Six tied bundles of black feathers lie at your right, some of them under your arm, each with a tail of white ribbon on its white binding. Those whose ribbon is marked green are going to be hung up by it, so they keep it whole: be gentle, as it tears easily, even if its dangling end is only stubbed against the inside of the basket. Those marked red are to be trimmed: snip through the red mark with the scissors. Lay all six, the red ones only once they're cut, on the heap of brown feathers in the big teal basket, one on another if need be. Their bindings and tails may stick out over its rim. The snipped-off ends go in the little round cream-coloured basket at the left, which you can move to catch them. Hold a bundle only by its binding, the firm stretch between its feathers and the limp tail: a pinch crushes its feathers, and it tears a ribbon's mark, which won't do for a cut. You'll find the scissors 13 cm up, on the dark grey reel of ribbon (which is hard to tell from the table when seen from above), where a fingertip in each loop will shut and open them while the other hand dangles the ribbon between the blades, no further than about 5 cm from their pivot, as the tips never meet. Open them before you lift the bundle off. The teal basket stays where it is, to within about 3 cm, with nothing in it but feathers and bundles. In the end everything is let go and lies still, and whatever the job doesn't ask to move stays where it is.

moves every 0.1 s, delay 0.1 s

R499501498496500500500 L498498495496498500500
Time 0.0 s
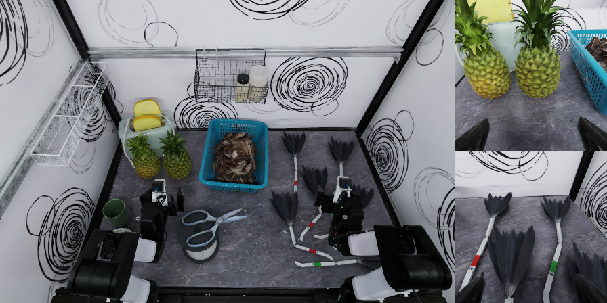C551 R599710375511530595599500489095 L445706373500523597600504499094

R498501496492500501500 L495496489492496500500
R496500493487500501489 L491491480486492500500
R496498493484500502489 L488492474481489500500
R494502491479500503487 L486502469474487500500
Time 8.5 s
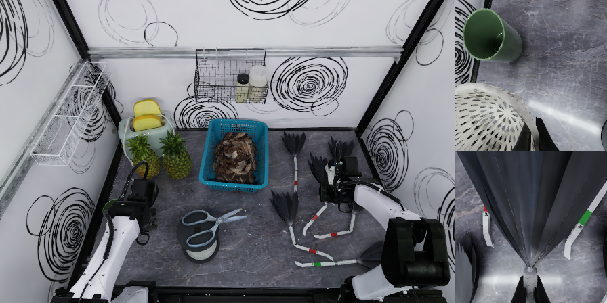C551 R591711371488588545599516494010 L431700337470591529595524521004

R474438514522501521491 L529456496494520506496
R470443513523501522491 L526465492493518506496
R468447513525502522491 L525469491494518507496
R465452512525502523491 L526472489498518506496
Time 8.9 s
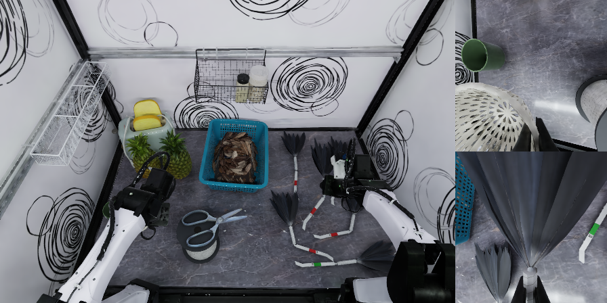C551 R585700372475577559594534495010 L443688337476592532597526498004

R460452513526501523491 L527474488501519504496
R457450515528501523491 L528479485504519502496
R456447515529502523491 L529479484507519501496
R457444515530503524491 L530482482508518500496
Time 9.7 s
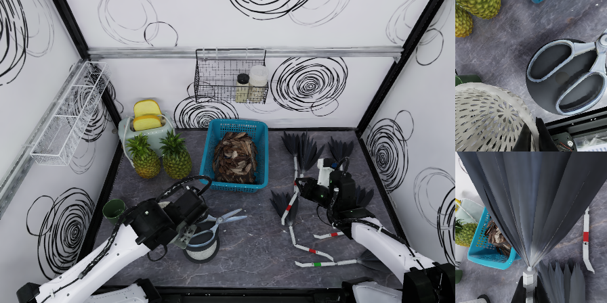C551 R559691373455541579575565510010 L468681324498590544585525454004

R481443513525506518491 L513491495508505499496
R485449512522506516491 L511491496507504499496
R485456508520505515491 L511491496507505499496
R487459506518504514491 L510491498507504499496
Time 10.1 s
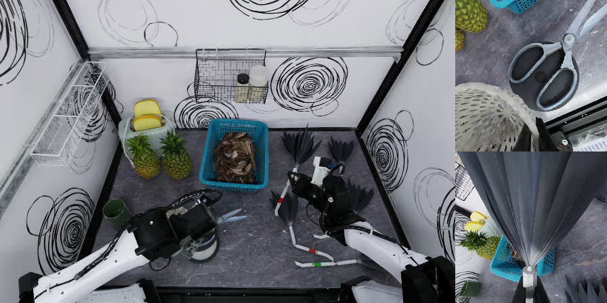C551 R553685375454524585568572517010 L473680320503589546581525447004

R490461506517504512491 L508492500507503499496
R494463505515503510491 L504492503506501499496
R495464504514503510491 L504492503506500499496
R494466503513502509491 L505492503506501499496
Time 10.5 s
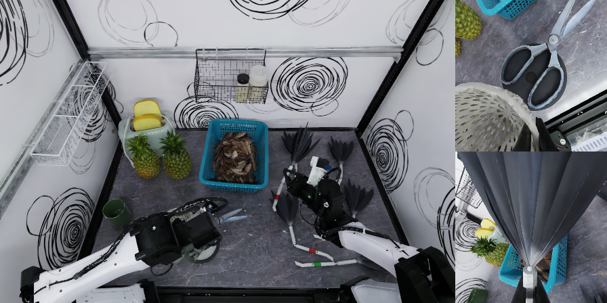C551 R550682376454515588564574520010 L475680319505588547579526444004

R492468502513502509491 L507492502506502499496
R492469501512502509491 L508492503506502499496
R494470501512502509491 L507492504506501499496
R497471501511502508491 L505492505506500499496
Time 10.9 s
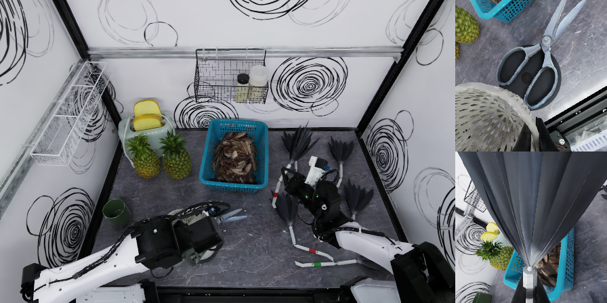C551 R548680376454510588562575523010 L477680317508587548576526441004

R499473501510502507491 L503492506506499498496
R499474501509501506491 L502492507505498498496
R499475501508501505491 L502493507505498499496
R499476500508500505491 L501493507505498499496
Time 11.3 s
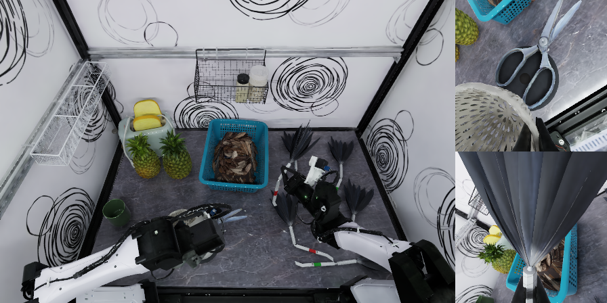C551 R548679377455508589561576524010 L478679317508587548576526441004

R499478500507500505491 L501493507505498499496
R499481500506500504491 L502493506504499499496
R499486500504500503491 L502494504503499499496
R499490500503500501491 L502495503
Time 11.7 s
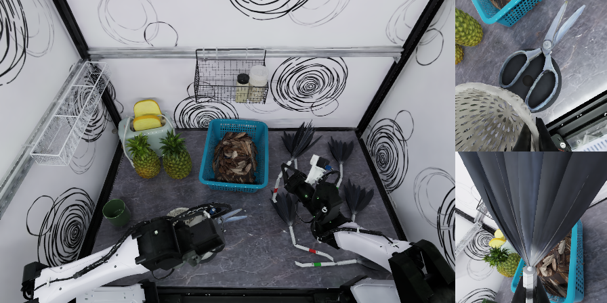C551 R547675377455502589558577527010 L478679318507586551577528442004

R500493500 L502497502
R500494500
R500495500
R500495500
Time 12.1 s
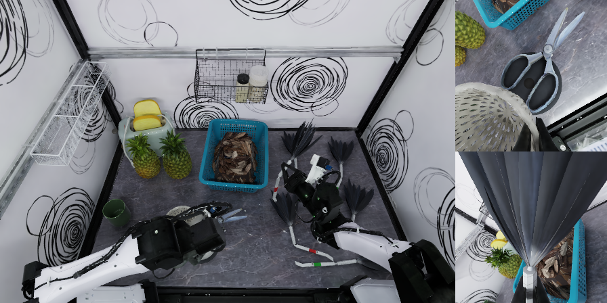C551 R547674377455501590558577528010 L478678319508585553577528443004

R500497500
R500499500
hold
hold
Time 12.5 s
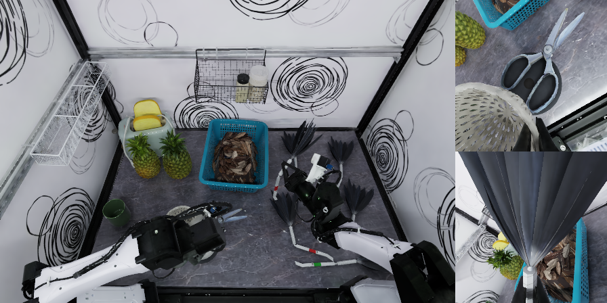C551 R547673377455499590557577529010 L478677319508585553577528443004

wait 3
L506501498499502500496
L512502497
L525503495498504502496
L535504493498505502496
L541504492497505502496
L540504492497505501496
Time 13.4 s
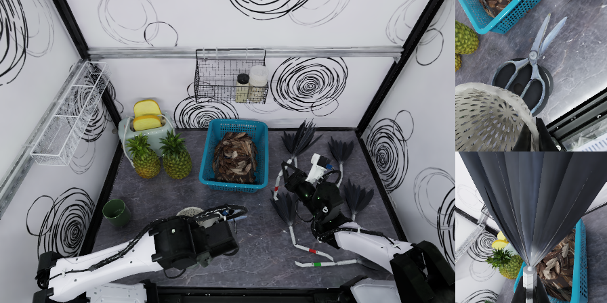C551 R547673377455500590558576529010 L488679317508586550572530438004

L540503492497505501496
L540503491497505501496
L541505490496505502496
L541506489495505502496
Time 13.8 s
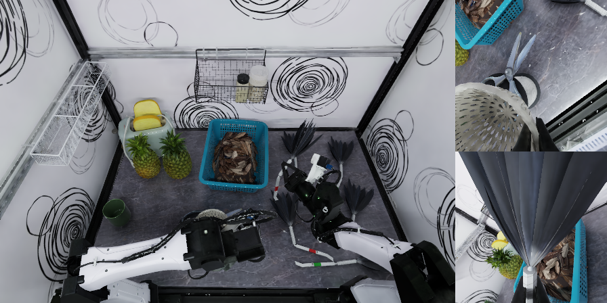C551 R547673377455500590558576529010 L502679315509587549568531433004

L539509489495506503496
L538511489495506503496
L532520489496508504496
L528528490497509505496
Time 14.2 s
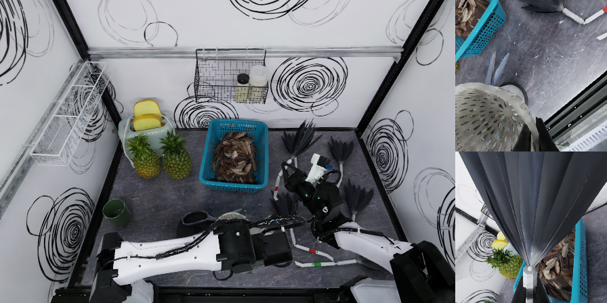C551 R547673377455500590558576529010 L515682313509588546564530429004

L517537492499510506496
L510544494501510507496
L503549496502510508496
L502549498502510507496
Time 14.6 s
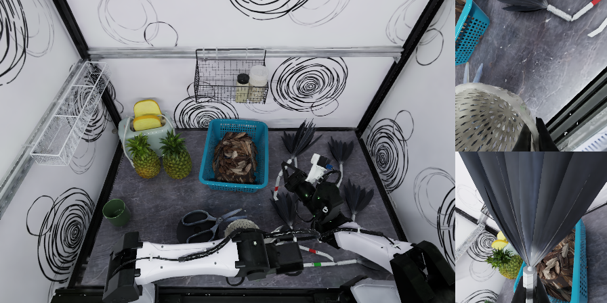C551 R547673377455500590558576529010 L519693311508589545556533424004

L502547501503510506496
L502546502504510506496
L501546505505510506496
L500546507505511506496
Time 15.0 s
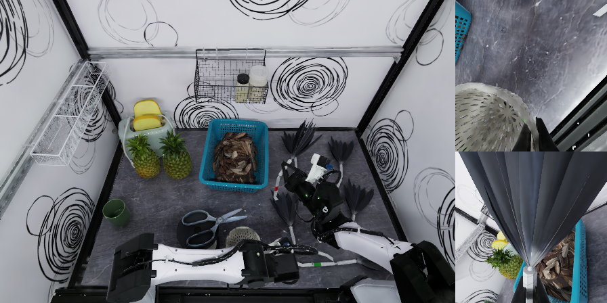C551 R547673377455500590558576529010 L519706311506589546549537421004

L496541516505509505496
L494535525504507503496
L491525534503505502496
L489517537502503501496
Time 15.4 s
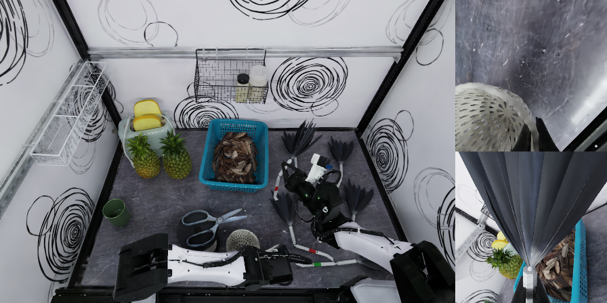C551 R547673377455500590558576529010 L518718317507587548541542419004

L491511528502504502496
L492509521501504502496
L493509516500504502496
L491510515500503502496
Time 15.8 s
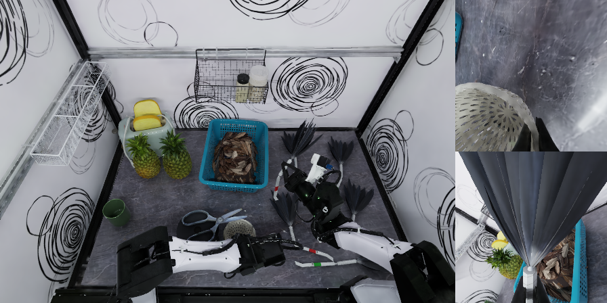C551 R547673377455500590558576529010 L516720326507586550541543420004

L490510513499503502496
L491510509498503502496
L493508505498503502496
L494509503498502502496
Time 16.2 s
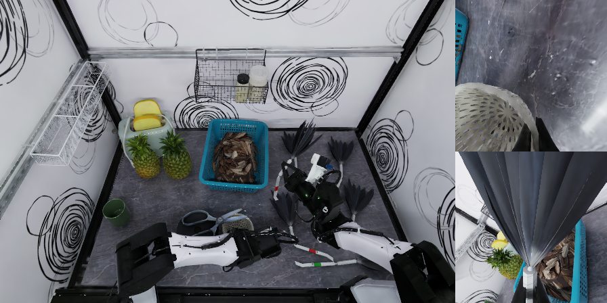C551 R547673377455500590558576529010 L515721330507586551540544420004

L493512502498502502496
L492514503497502502496
L491516503497501502496
L492514501497501502530
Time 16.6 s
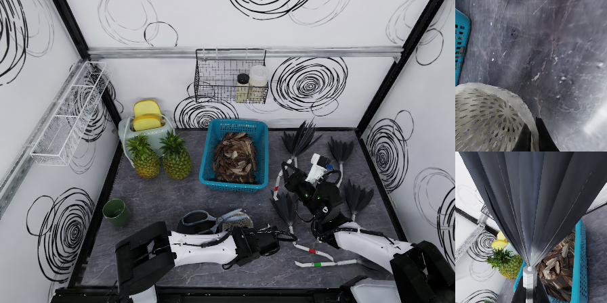C551 R547673377455500590558576529010 L515722332508585551540545420004

L494512498497502502530
L494511497497502502521
L493511497497501503500
L493511496497501503500
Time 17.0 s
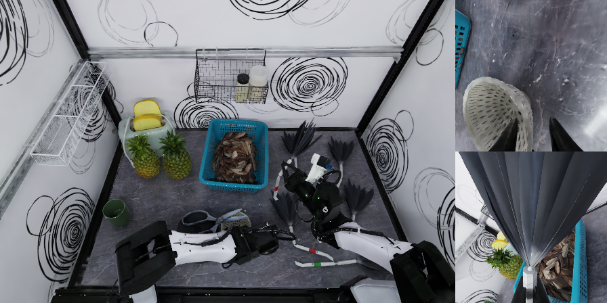C551 R547673377455500590558576529010 L515722333509585552540545420033

L492511496497501503500
L493510497497501503500
L496507498
L499503499
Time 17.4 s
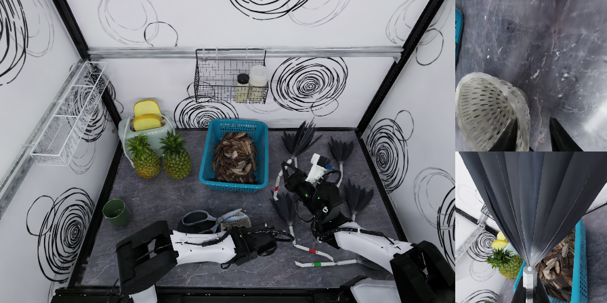C551 R547673377455500590558576529010 L513725332507587550538544419033

hold
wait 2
L500494498
L501488496
L503471491
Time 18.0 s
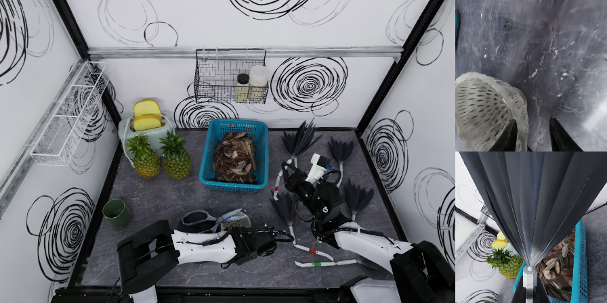C551 R547673377455500590558576529010 L513725332506587549537543418033

L506454487
L511445480501499497500
L511446474502499497500
L505454470
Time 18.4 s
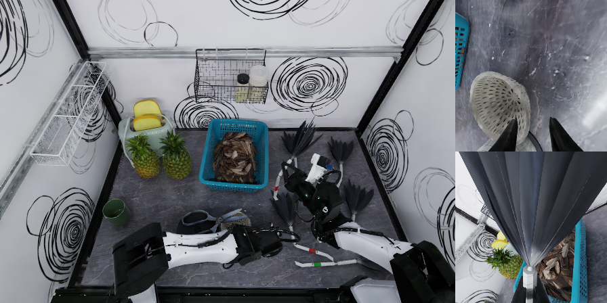C551 R547673377455500590558576529010 L517713327509587548536542417033

L500458470501497501500
L496456476497497498500
L494452482493498493500
L491450488488500489500
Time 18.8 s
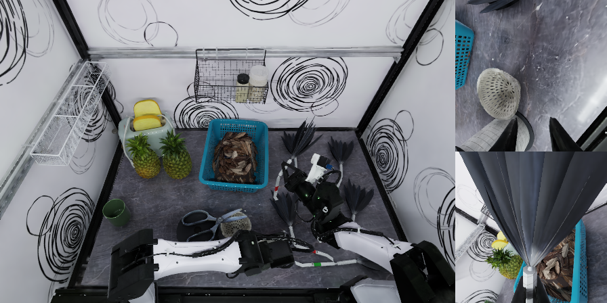C551 R547673377455500590558576529010 L519705318509588546535541415033

L490450491483501486500
L485456496482503486500
L481462498483505486500
L473473500487507489507
